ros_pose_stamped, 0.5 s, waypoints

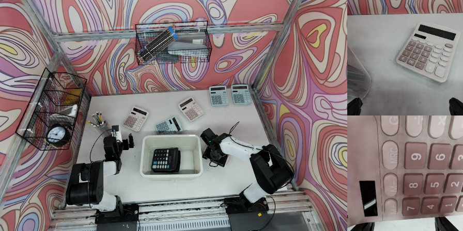R 226 -191 23, 6 -5 -100, -52 -85 1, 63. L 382 304 79, 90 0 -44, -1 -100 -2, 95. Camera -128 24 997, 56 -2 -83, -6 -100 -2
right_pose: {position: {x: 0.2255, y: -0.1909, z: 0.0226}, orientation: {x: 0.961, y: -0.272, z: 0.034, w: 0.015}}
right_gripper: {position: 0.0632}
left_pose: {position: {x: 0.3822, y: 0.3037, z: 0.0792}, orientation: {x: -0.847, y: 0.011, z: -0.531, w: 0.004}}
left_gripper: {position: 0.0952}

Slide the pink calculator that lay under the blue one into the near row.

right_pose: {position: {x: 0.2885, y: -0.2085, z: 0.0218}, orientation: {x: 0.881, y: -0.470, z: 0.035, w: 0.022}}
right_gripper: {position: 0.0644}
left_pose: {position: {x: 0.3823, y: 0.3038, z: 0.0795}, orientation: {x: -0.847, y: 0.011, z: -0.532, w: 0.004}}
